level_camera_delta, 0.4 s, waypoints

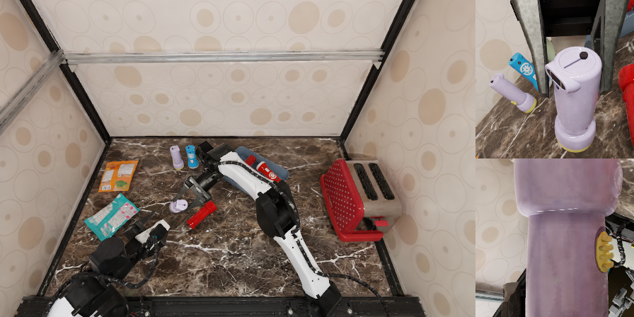R -183 719 406, -73 39 -56, 67 57 -48, 40. L -238 709 342, 40 23 89, 64 62 -45, 63. Camera 885, 0 77 64, 100 0 0

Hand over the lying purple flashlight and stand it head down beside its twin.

R499487499503499504482 L500500500500500500501
